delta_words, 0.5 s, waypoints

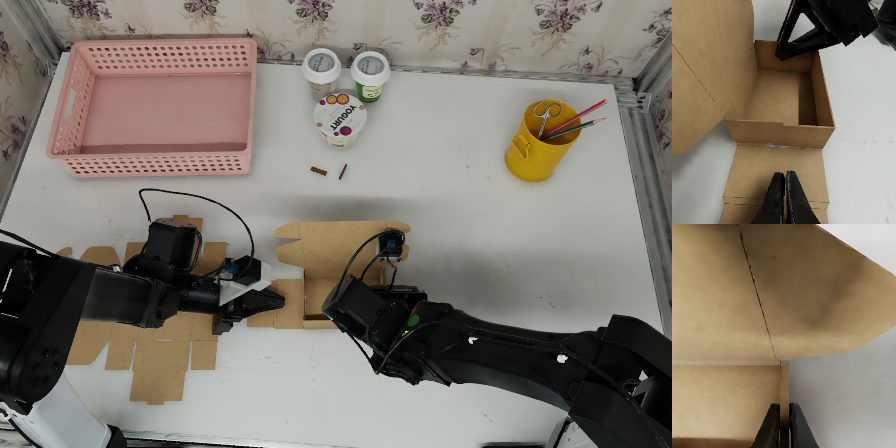R 76 804 278, 0 78 63, 100 -1 1, 5. L -91 817 267, 91 41 2, 5 -6 -100, 0. Camera 842, 0 90 44, 100 0 0

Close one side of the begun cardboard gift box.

R right 0 close 4 L left 41 up 9 away 3 tipaway 2 cw 2 tipleft 11 open 30
